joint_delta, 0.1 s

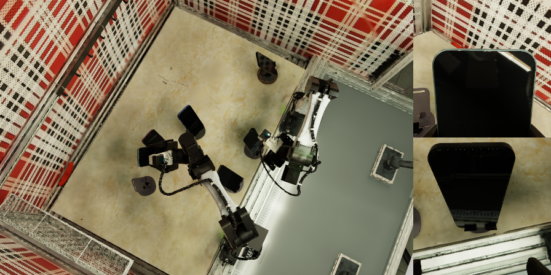R joints 98 92 77 -87 31 113, 49 -59 173, 53 -10 -84, -19 -98 0, 93. L joints -34 91 64 -5 -51 -47, 428 179 235, 87 34 -35, 46 -82 33, 71. Camera 125 331 1563, 11 -22 -97, -89 -46 0

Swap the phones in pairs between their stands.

R507510504479526510501 L501500500500500500459
